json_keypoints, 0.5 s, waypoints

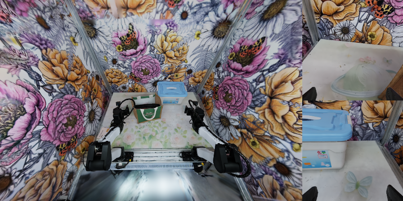R 375 -322 191, 96 -13 -24, -12 -99 8, 85. L 379 324 184, 97 10 -24, 11 -99 5, 85. Camera -138 59 882, 65 -1 -76, -1 -100 0
{"right": {"points": [259.5, -305.8, 219.5, 381.1, -269.9, 186.7, 369.0, -373.4, 195.4]}, "left": {"points": [263.3, 312.5, 212.8, 385.2, 272.3, 186.7, 373.2, 376.5, 181.8]}}

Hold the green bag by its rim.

{"right": {"points": [245.3, -262.2, 332.4, 326.6, -197.0, 258.8, 356.9, -277.3, 272.5]}, "left": {"points": [248.4, 241.4, 350.8, 355.7, 243.1, 283.5, 322.5, 316.9, 281.2]}}
